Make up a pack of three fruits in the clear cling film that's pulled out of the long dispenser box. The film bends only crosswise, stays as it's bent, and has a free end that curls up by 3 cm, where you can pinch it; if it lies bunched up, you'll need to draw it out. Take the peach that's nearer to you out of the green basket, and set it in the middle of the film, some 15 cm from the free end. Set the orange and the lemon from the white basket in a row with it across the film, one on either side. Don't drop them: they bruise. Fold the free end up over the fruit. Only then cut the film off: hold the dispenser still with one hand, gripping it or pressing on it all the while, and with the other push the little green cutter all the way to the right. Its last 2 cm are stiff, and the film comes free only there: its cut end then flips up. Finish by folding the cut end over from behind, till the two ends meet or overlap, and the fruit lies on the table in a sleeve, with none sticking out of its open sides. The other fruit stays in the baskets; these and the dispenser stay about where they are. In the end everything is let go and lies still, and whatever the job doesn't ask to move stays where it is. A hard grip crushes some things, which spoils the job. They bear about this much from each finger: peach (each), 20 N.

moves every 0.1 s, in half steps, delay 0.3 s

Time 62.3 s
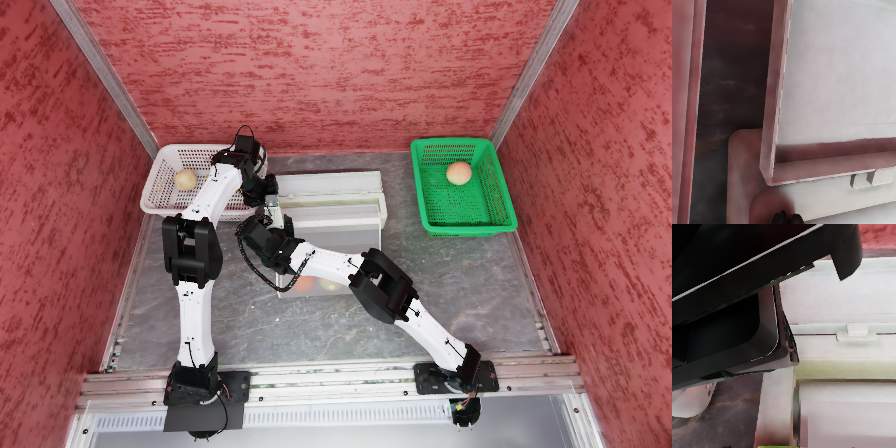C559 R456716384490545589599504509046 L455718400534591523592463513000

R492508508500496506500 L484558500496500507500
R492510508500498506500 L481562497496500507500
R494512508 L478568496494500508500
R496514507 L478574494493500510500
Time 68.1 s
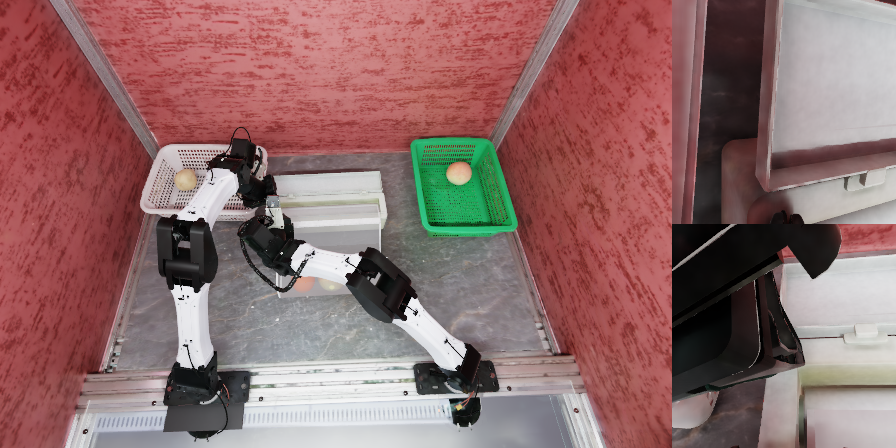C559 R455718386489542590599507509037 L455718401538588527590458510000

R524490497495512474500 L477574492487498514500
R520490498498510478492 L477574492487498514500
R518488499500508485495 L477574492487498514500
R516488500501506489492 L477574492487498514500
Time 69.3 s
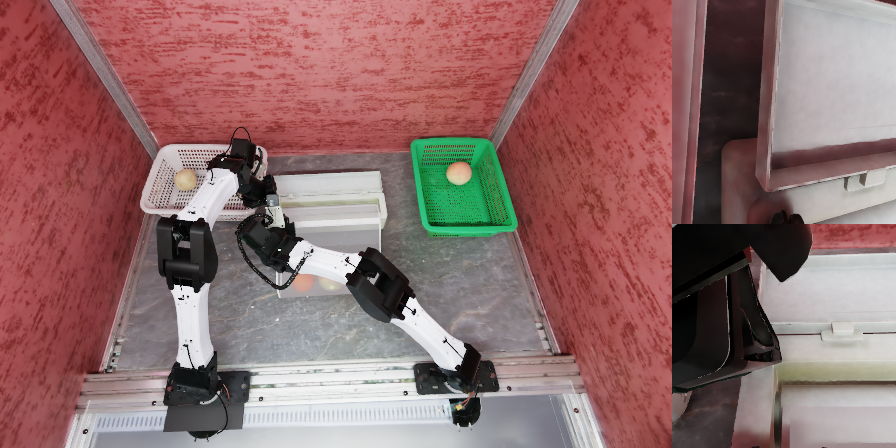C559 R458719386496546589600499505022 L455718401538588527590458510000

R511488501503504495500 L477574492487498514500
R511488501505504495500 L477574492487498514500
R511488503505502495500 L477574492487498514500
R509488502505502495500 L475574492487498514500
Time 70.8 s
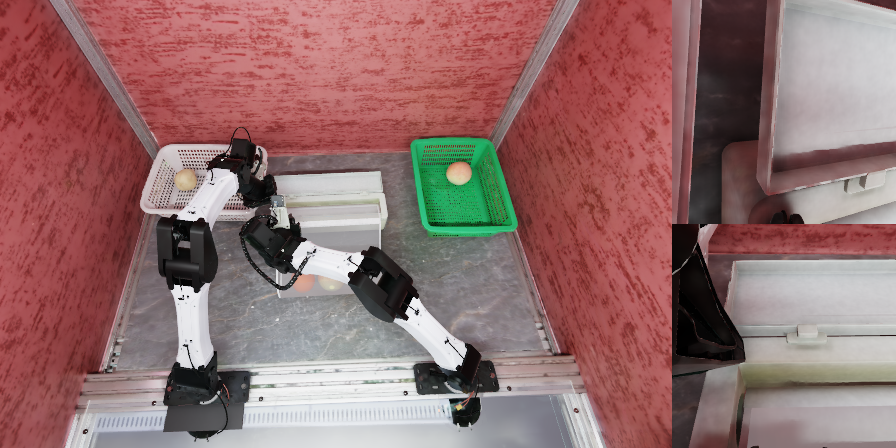C559 R464718386502543590600493500022 L455718401538588528590458510000

R512494505 L474574489485498514500
R504496505497496503500 L474574489485498514500
R504496505497496503500 L474574489485498514500
R504496505497496503500 L474574489485498514500
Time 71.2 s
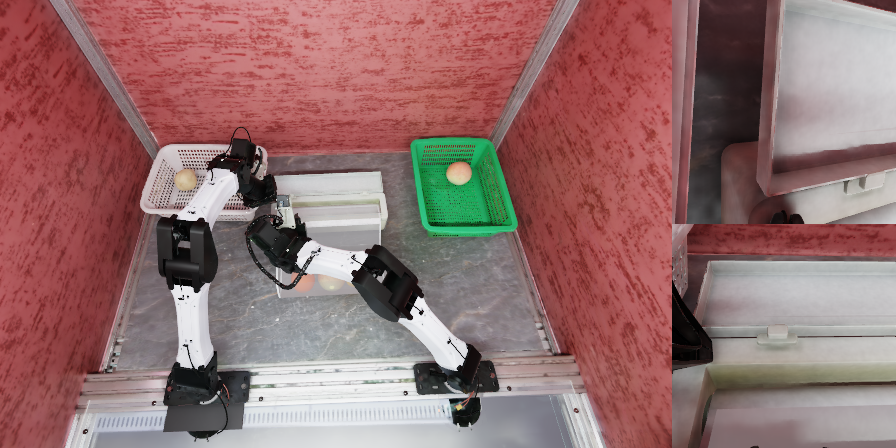C559 R468718386505543590600491499022 L455718401538588528590458510000

R504496505497496503500 L474574489485498514500
R504496505497496503500 L474574489485498514500
R501496504497496503500 L474574489485498514500
R497496505497496505500 L474574489485498514500
R495496504499496504500 L474574489485498514500
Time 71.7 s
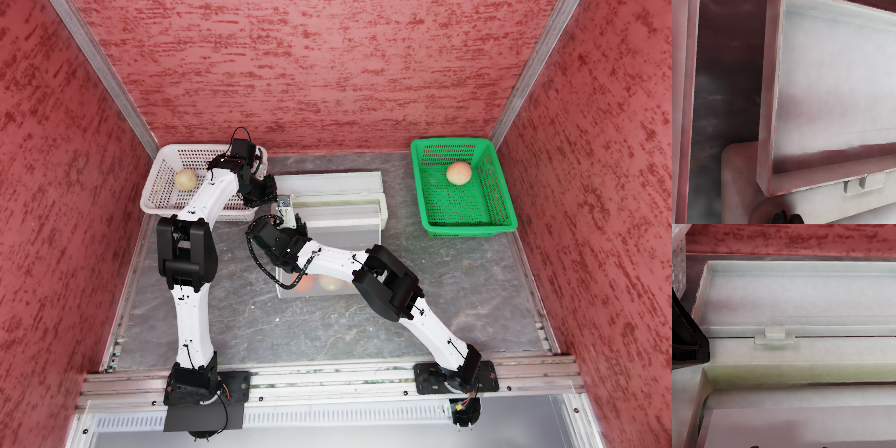C559 R469718386505543590600491499022 L455718401539588528590457510000

R493496504499496504500 L474574489485498514500
R492496502 L474574489485498514500
R492498502 L473574487485498514500
R492498502 L473574487485498514500
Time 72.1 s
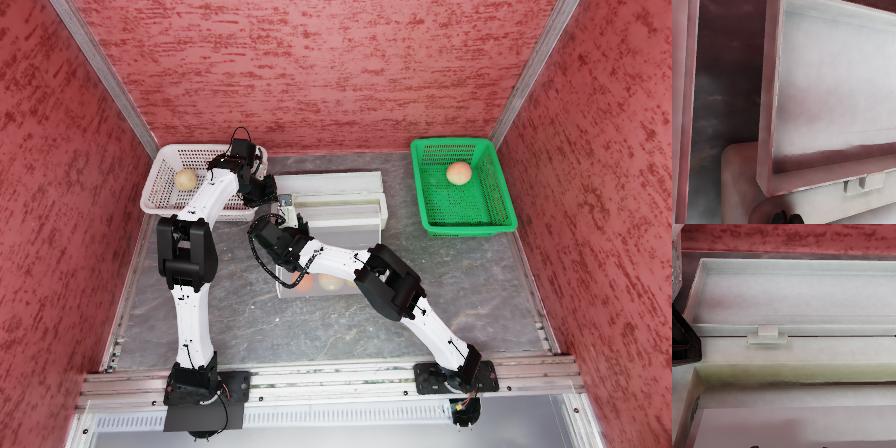C559 R469718387505544590600491499022 L455718402539588528590457510000

R492498502 L473574487485498514500
R492498502 L473574487485498514500
R492498502 L473574487485498514500
R492498502 L473574487485498514500
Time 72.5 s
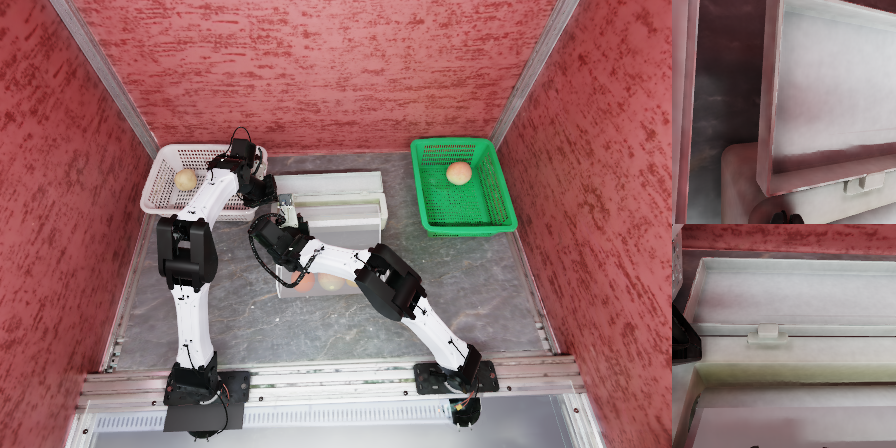C559 R469718387504545589600490500022 L455718402539588528590457510000

R492498502 L473574487485498514500
R492498502 L473574487485498514500
R492498502 L473574487485498514500
R492498502 L473574487485498514500
R494498502 L473574487485498514500
R494498502 L473574487485498514500
R494498500 L473574487485498514500
R494498500 L475574484483498515500
R494498500 L475574484483498515500
R494498500 L473574485483498515500
R512498499 L473574485483498515500
R529500500500498506500 L475574484483498515500
R554500501500496508500 L475574484483498515500
R573500502500496508500 L475574484483498515500
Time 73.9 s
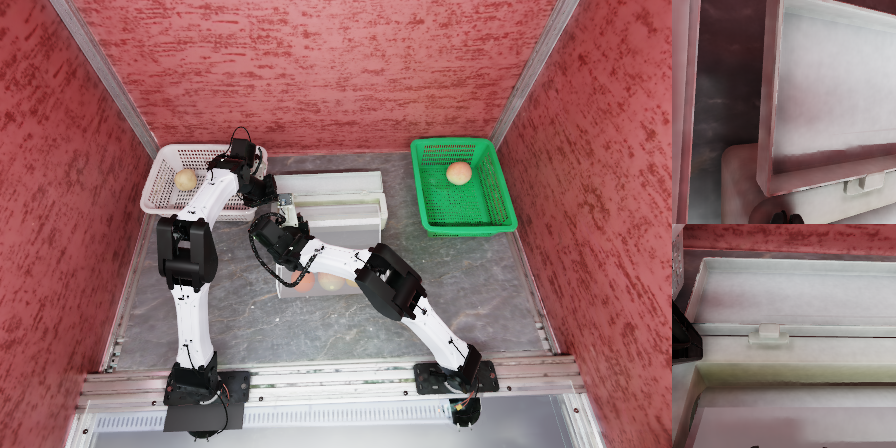C559 R469718387504545589600490501022 L455718402539588529590457509000

R582500502500498508500 L475574484483498515500
R582500502502498506500 L475574484483498515500
R556500501 L475574484483498515500
R558502500 L476578480480496524500
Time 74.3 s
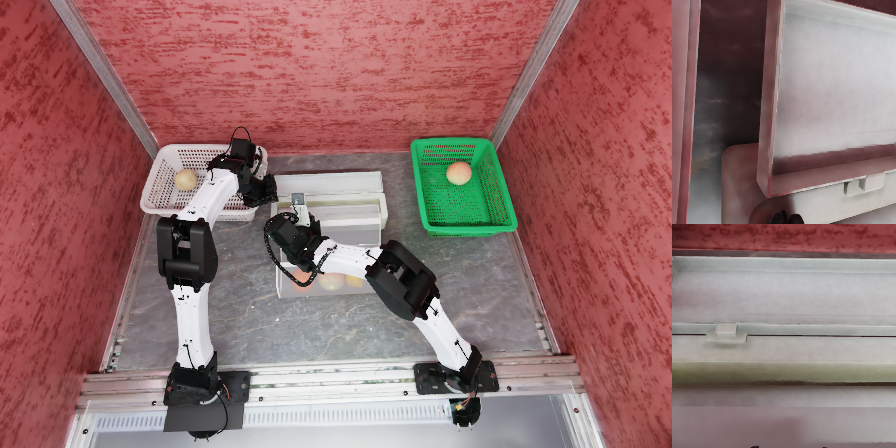C559 R478718387501545589600493502022 L455718402539588529590457509000

R566502500 L477580477478494533500
R564502499 L477580477476494534500
R572502499 L471582477474492540500
R574504498 L472584473473492543500
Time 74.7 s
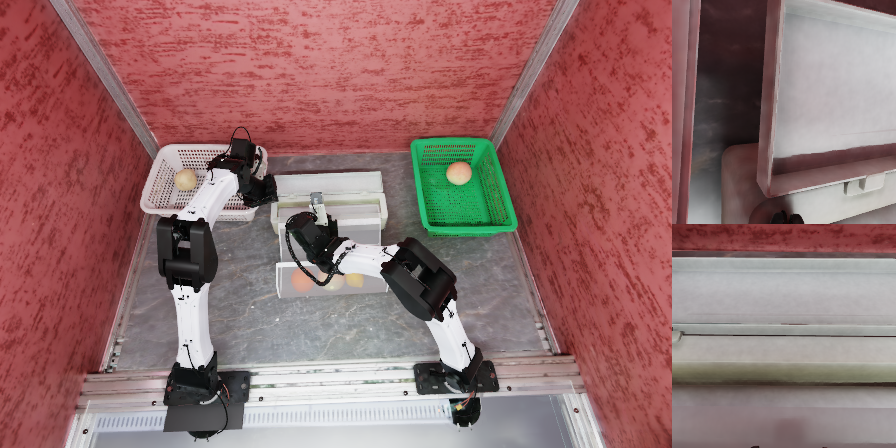C559 R489718388499545589600495504022 L455718402538588529590458510000

R574504498 L473586470472492541500
R581504498 L474588466471490543500
R582504498 L475590463468490542500
R576504497 L475592461468490540500
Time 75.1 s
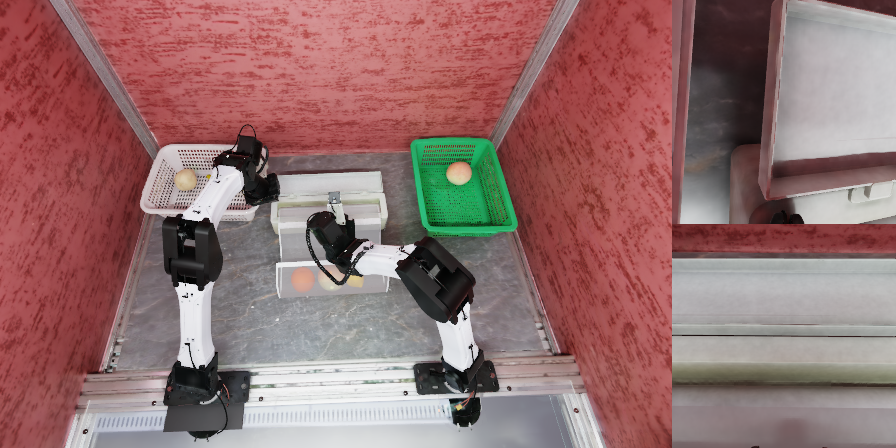C559 R502718388498545589600495504022 L455718402527592528594469512000

R578504497 L476594457464490543500
R580504496 L476598453463490546500
R563504497 L476598451461492540500
R563506497499504498500 L476596451465494531500
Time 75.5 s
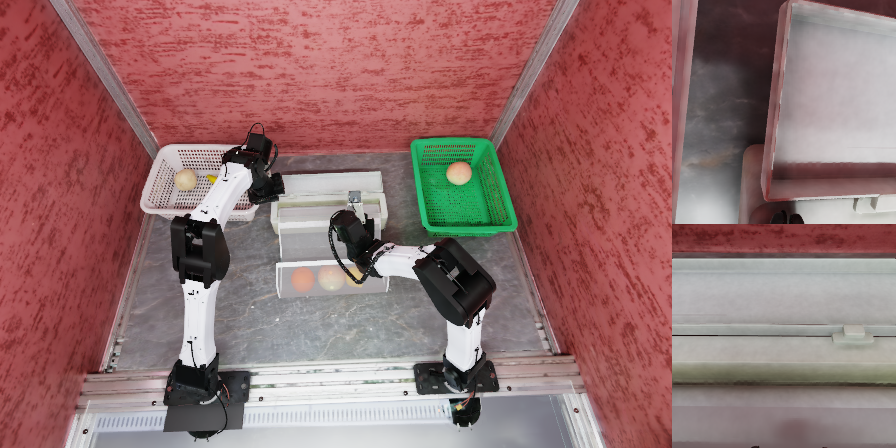C559 R513718389498545589600496504022 L455718403517595527596479515000

R565508496499508498500 L476596451465496524500
R555508495499508498500 L478596450466496520500
R557510497499510496500 L478596450466498518500
R557510497498514494500 L478596450466498518500
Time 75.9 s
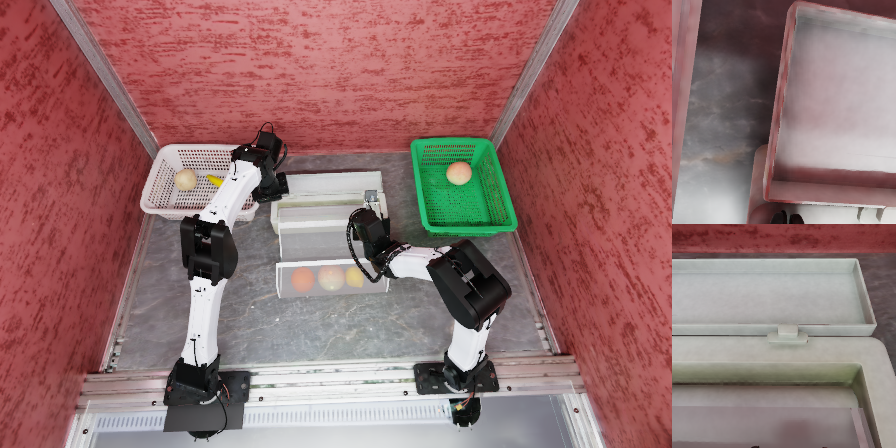C559 R524718389498545589600496504022 L455718403506597525598489519000

R557512495498514492500 L480596450465498516500
R565512494497518490500 L482596449465498516500
R567514494497520490500 L482596449465500516500
R569514493497522488500 L482596449465500516500
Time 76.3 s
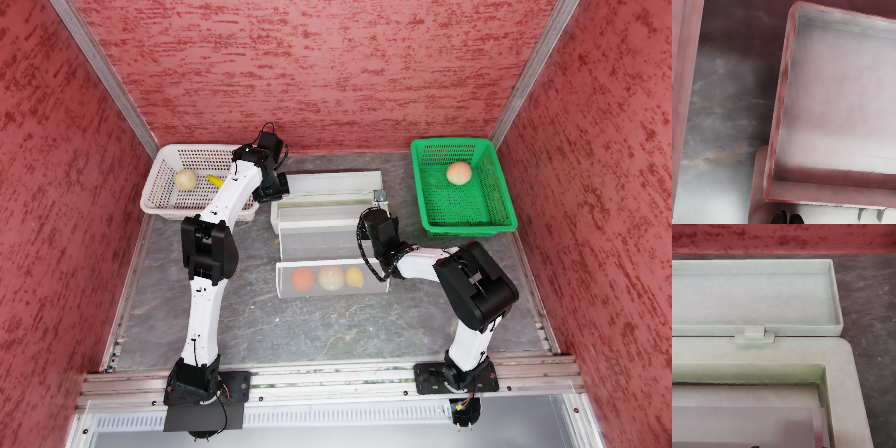C559 R529718389497544590600497505022 L455718403505597526598490519000

R569514493497524488500 L482596449465498516500
R565514494497524488500 L482596449465500516500
R567514494497526488500 L482596449465500516500
R571516493496526487500 L480596450465500516500
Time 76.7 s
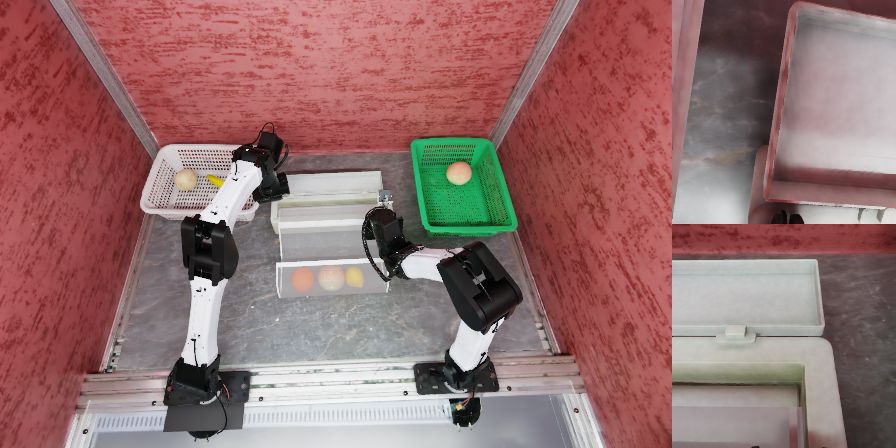C559 R532718390497544590600497505022 L455718403505597526598490519000

R575516494496528487500 L482596449465500516500
R577516493496530487500 L482596449465500516500
R573516492496528487500 L482596449465500516500
R571516493496528487500 L482596449465500516500
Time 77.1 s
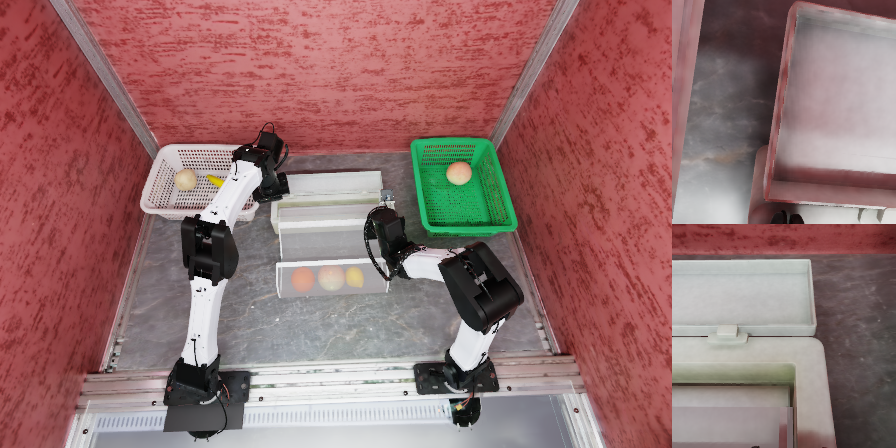C559 R533718390498544590600497504022 L455718403505597526598490519000

R571516493496528487500 L482596449465500516500
R571516493496528487500 L482596449465500516500
R571516493496528487500 L482596449465500516500
R571516493496528487500 L482596449465500516500
R571516493496528487500 L482596449465500516500
R571516493496528487500 L482596449465500516500
R548512495495520491500 L482596449465500516500
R526508495497512497500 L482596449465500516500
R503504497496506501514 L482596449465500516500
R484498500498498507511 L482596449465500516500
R487488499497500505506 L485570463474500511506
R498478501 L491544475483500507506
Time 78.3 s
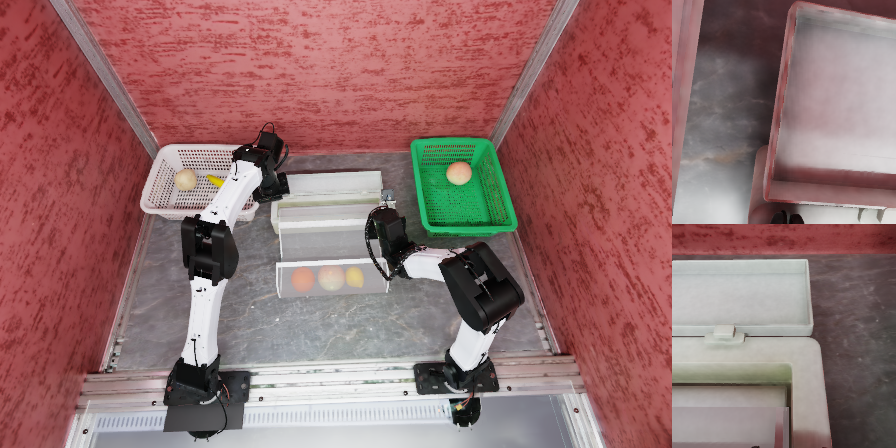C559 R533718390496545589600497505025 L455718403505597526598490519000

R499444498499504504500 L496518487491500505508
R502410493501504504500 L501490498500500500507
R510412483504502505500 L502476493501510502505
R515434473502498506500 L503462489501522504500
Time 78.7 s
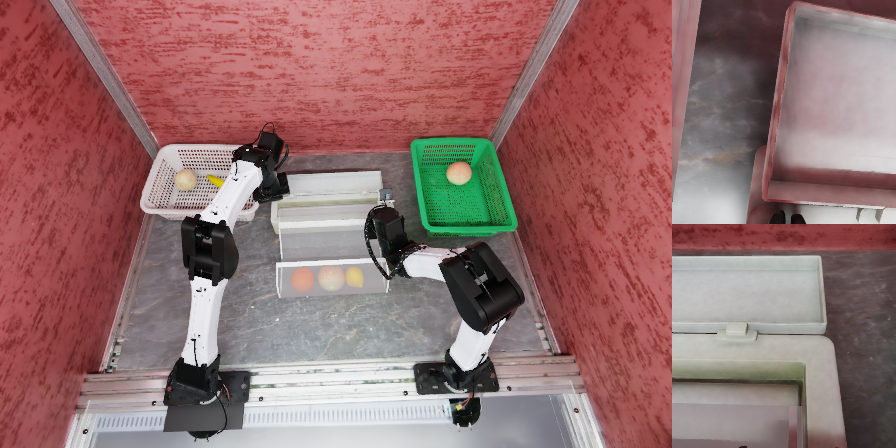C559 R532718390495547588600497507032 L456718403505596526598490519002

R522474461497494505500 L508452485505536505500
R526502451492490502500 L517442485509546504500
R525508447490488501500 L528442480511554503500
R519498449492486502500 L539438475515558502500
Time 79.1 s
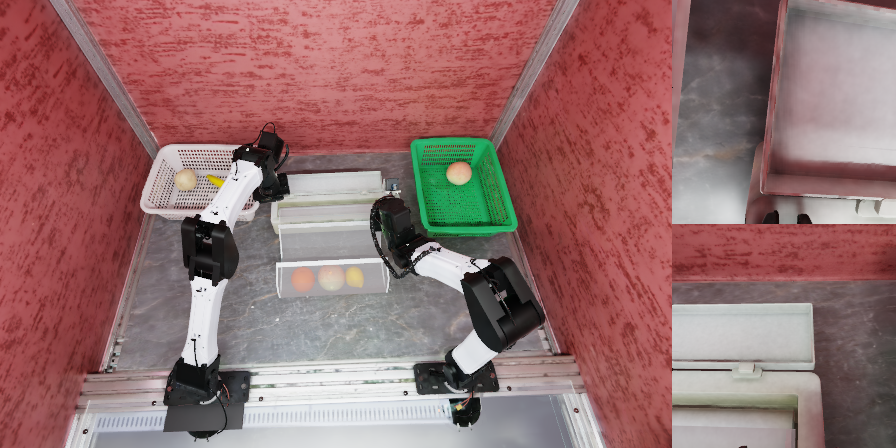C559 R534704388492543590600501508032 L456717402505597525599492513006

R518492451495486504500 L544444471517560501505
R517496450497486503500 L551450473519562501505
R517502450494486502500 L558454478518562499500
R517504450494484502500 L557454482520562498500
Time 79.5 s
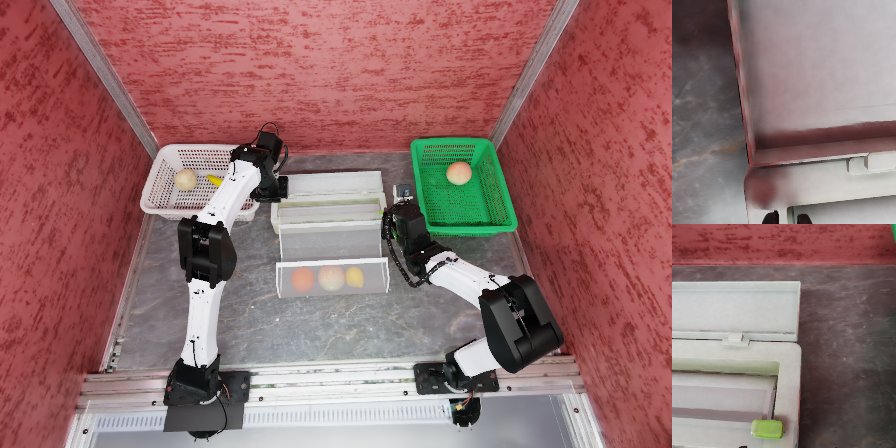C559 R539704381487546588599503514032 L457715398507597524599495491008

R517502450494484502500 L555456483520562498500
R517502450494484502500 L555454481520562498500
R517504448494484502500 L557452480522562498505
R515506448492482502500 L559452480522562498505
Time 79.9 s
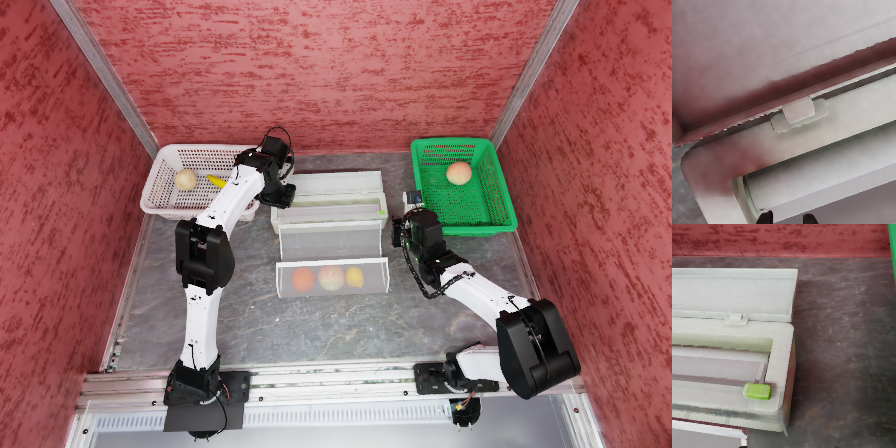C559 R544703374481547586598505519032 L463715394512596524593497464011

R517508448492482502500 L558454478520562497500
R515508448492482502500 L559454480520562497500
R512512447492482502500 L556456476520562497500
R512512445490482503500 L555456474518562497500
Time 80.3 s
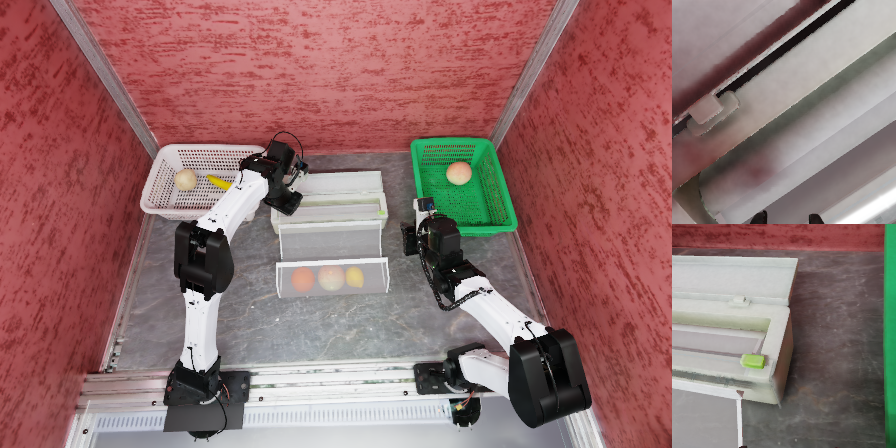C559 R548702369476548585597506524032 L468714391517596524582500442016

R503514458492484500500 L557454472520562497500
R494514471492488500500 L557454474520562497500
R486518481492492500500 L556454470517562495506
R488518487494496500500 L557454472517562495506
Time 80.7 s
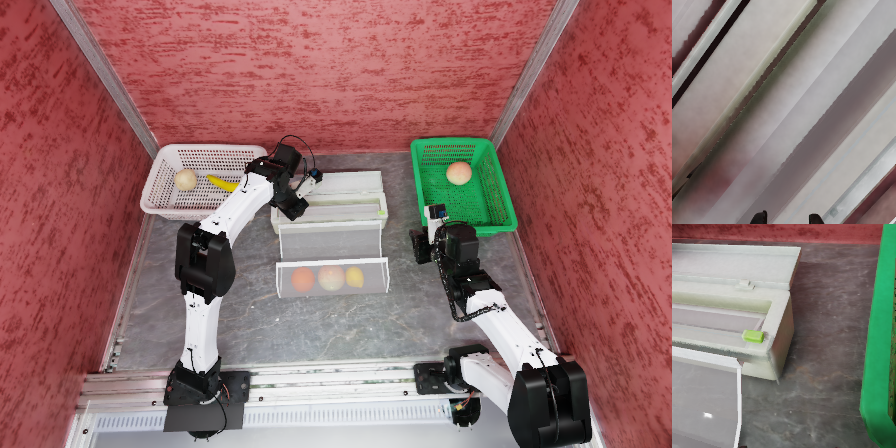C559 R553701363470548583595508530032 L474714387522595522563503423016

R491514490 L544456477515546494500
R493512491 L542456478515544494500
R494508493 L539456477513542494500
R495502495 L539456477513540494500
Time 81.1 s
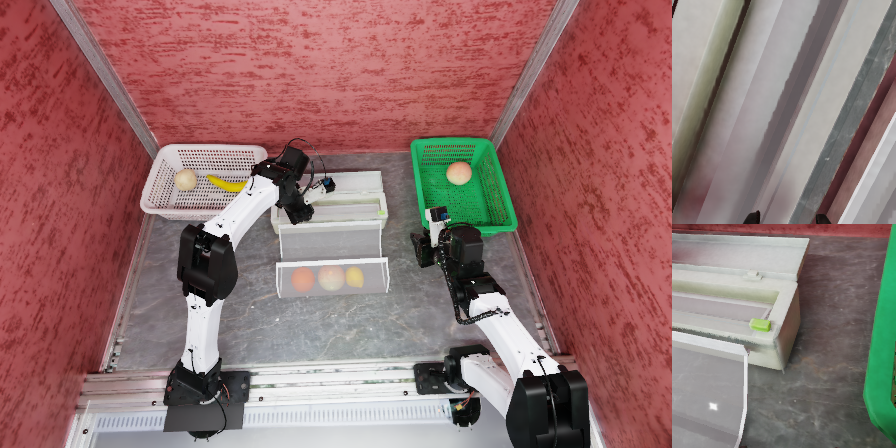C559 R553702360467550580594509533032 L481713384527594519538508408021

L534456480510532493500
L532456481510528493500
L530456481509528493500
R504502501 L534456480509528493500
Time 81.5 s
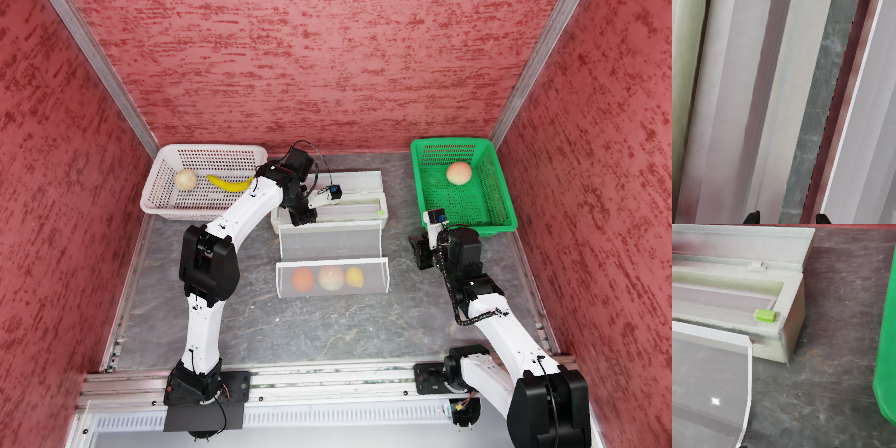C559 R552703360466551579594509534032 L483713382528594518525511404021

L536456480509530493500
L536456482510530491500
L529458486508522492500
L524460489506516492500
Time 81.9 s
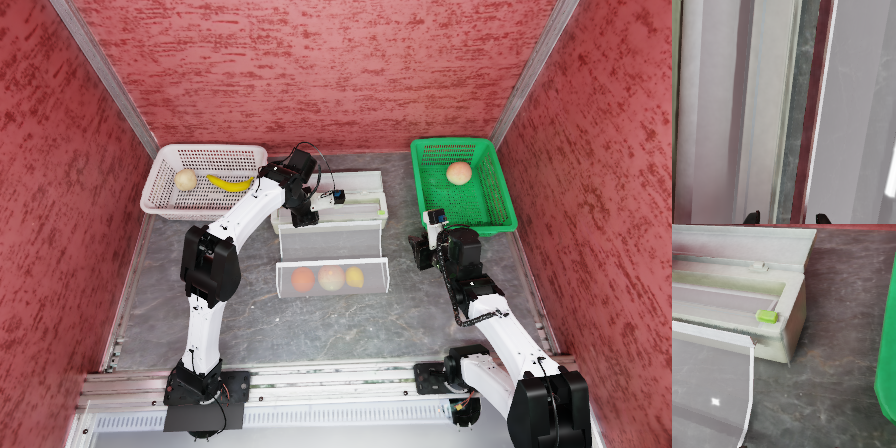C559 R552703359466551579594509534032 L486713380529594516514513402021

L521462492506512490500
L521462492506510490500
L521462492506508490500
L521462492504508491500
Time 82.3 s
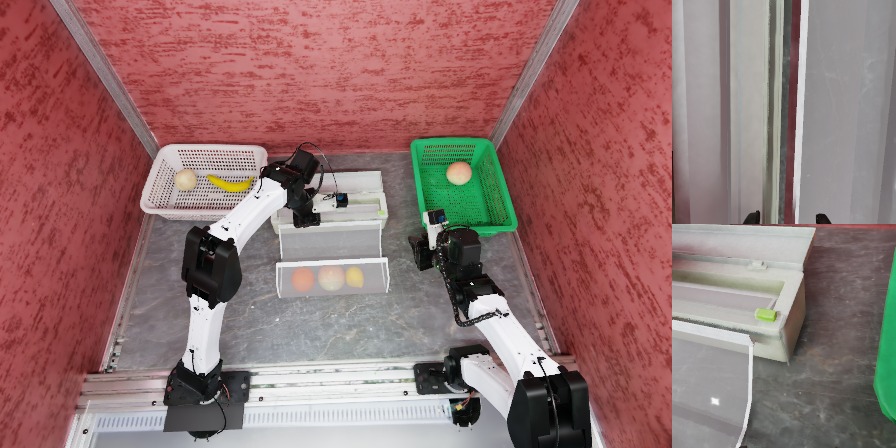C559 R552703359466551579594509534032 L487712380530594515507514401021

L517464495504506493500
L513468496504504493500
L505478496
L501490498
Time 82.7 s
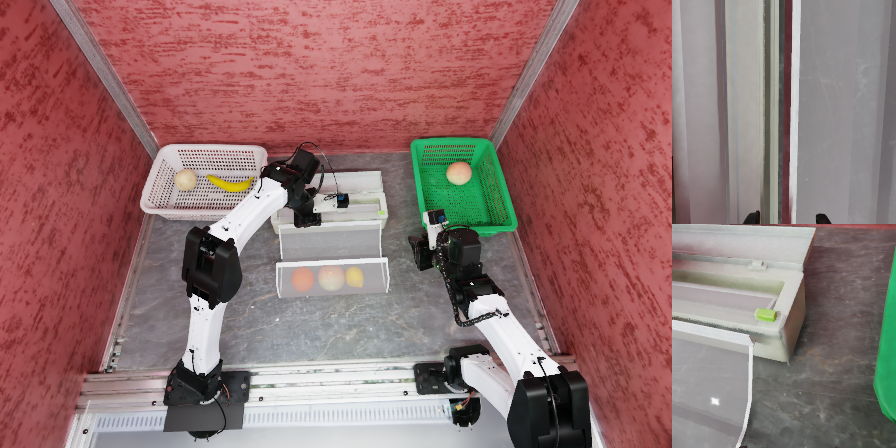C559 R552703359466551579594509534032 L489710379533593515505514401021

hold
L498506501
L498506501
L498506501
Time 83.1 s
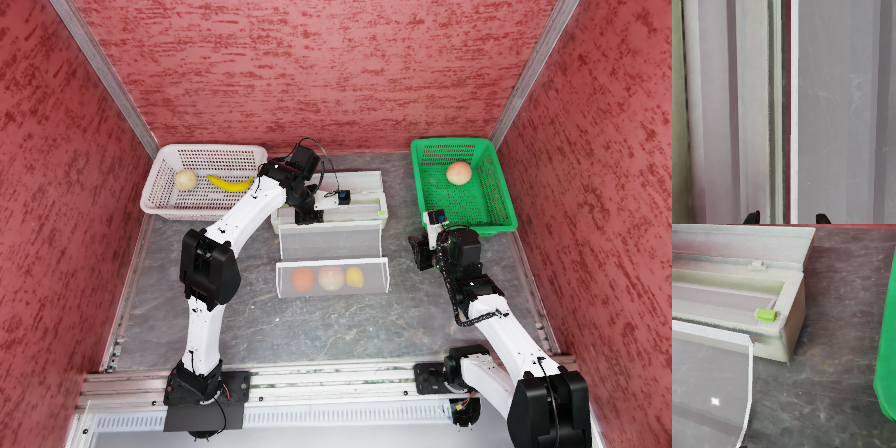C559 R552703359466551579594509534032 L490707379535592516504516401021

L499506502
L498506501
L498506501
L498504501
L499504502
L499506502
L498504501
L498504501
L498504501
L498504501
L498504501
L507518504
L514530504
L514532504
L516538504
L516540506
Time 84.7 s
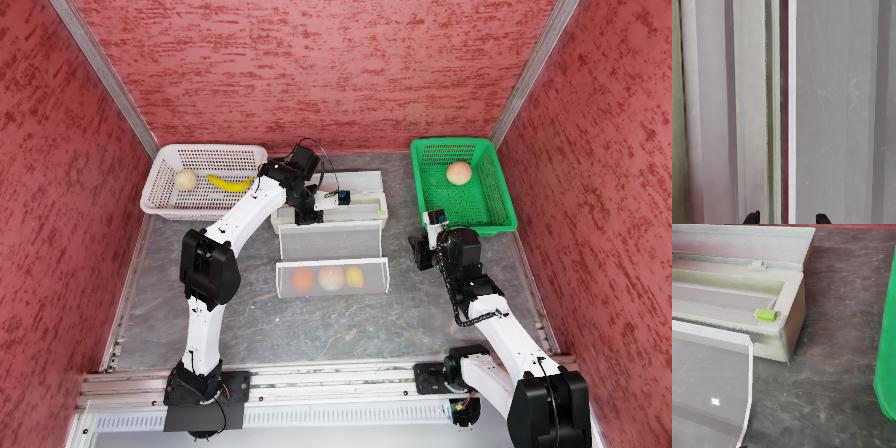C559 R552703359466551579594509534032 L490707379535592516504516401021

L514544506
L512548505
L512548505497498503500
L512546505
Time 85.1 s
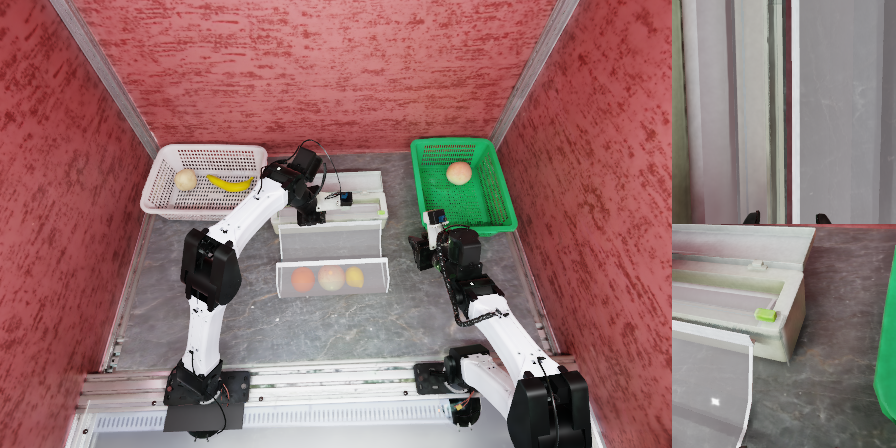C559 R552703359466551579594509534032 L492709379536592517504517402021

L512544505
L510540506497498505500
L507536502495498505495
L502532501495496505495
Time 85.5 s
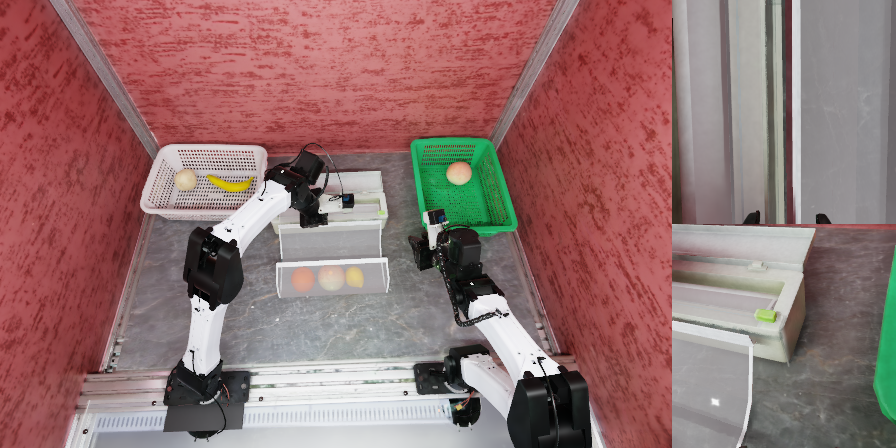C559 R552703359466550580594509534032 L493712380537591517504517402021

L502526501497496503490
L503522503497498503492
L502522501497498503494
L502520501497498505495
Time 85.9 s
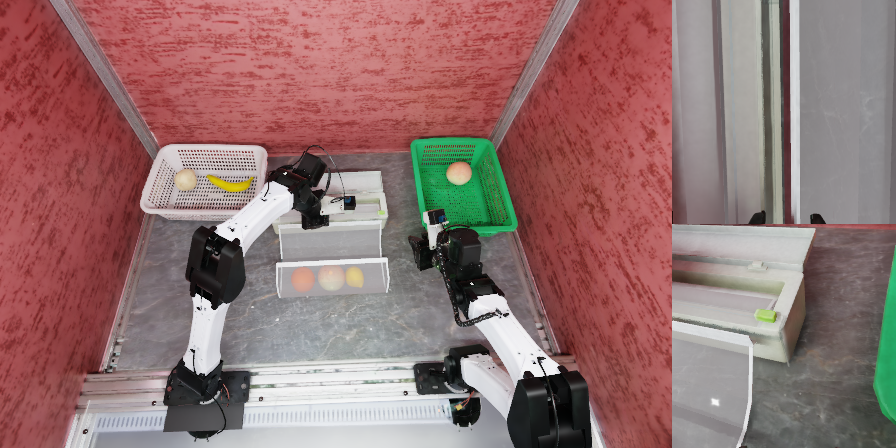C559 R552703359466550580594509534032 L494714380536592517504517401013

L501512502499498502495
hold
L501496502
L501496502
